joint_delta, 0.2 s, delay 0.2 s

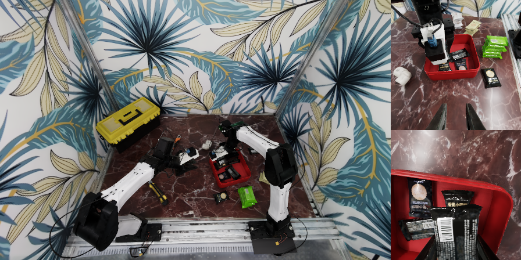R joints 24 116 95 -70 -10 -88, 334 -118 78, -11 14 -98, 92 39 -5, 42. L joints -26 76 50 -21 43 37, 251 53 174, 13 -83 -54, -99 -16 1, 22. Camera -109 70 895, 62 -3 -78, -2 -100 2

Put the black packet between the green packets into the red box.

R513487491518491516498 L500500500500500500501
